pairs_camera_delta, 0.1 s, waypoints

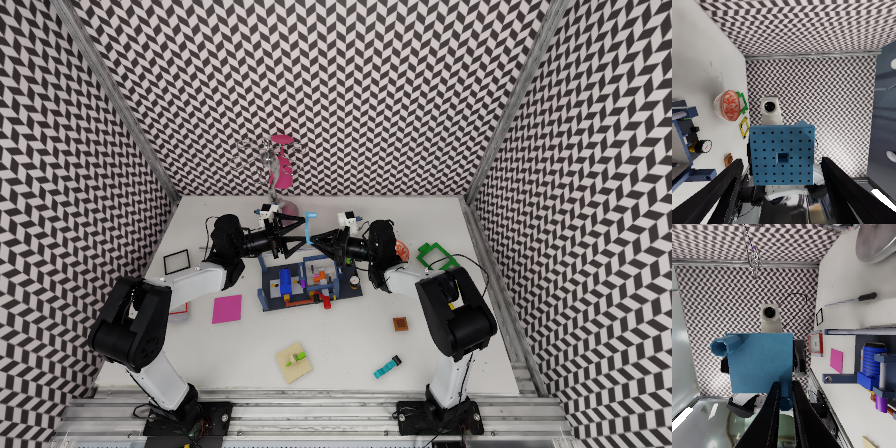R -56 46 822, -97 -17 16, 2 62 78, 14. L -91 19 813, 95 -25 20, 0 -61 -79, 80. Camera 880, -1 -63 -77

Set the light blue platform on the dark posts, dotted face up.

R: position x=+0 y=-2 z=+1 rotation rx=+0.2 ry=-0.1 rz=+0.0 grip=-14 | L: position x=+2 y=+0 z=+3 rotation rx=-0.3 ry=-0.2 rz=-0.2 grip=+1
